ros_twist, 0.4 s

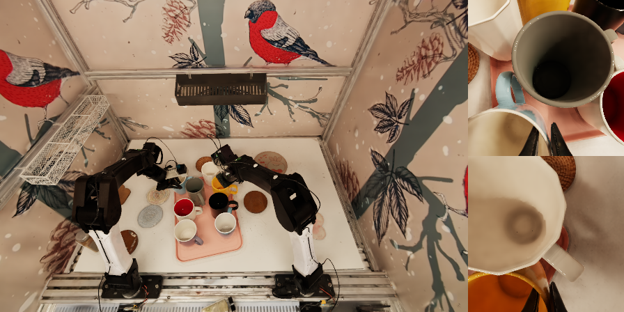R 408 -22 85, 39 23 -89, 63 -77 7, 11. L 367 182 93, 1 -58 -82, -100 -4 2, 12. Camera -127 -65 877, 65 1 -76, -1 -100 -1

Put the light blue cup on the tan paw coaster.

right_twist: {linear: {x: -0.006, y: -0.006, z: 0.015}, angular: {x: -0.02, y: 0.04, z: 0.00}}
right_gripper: {position: 0.000}
left_twist: {linear: {x: -0.009, y: 0.001, z: 0.015}, angular: {x: -0.01, y: 0.04, z: -0.01}}
left_gripper: {position: 0.000}
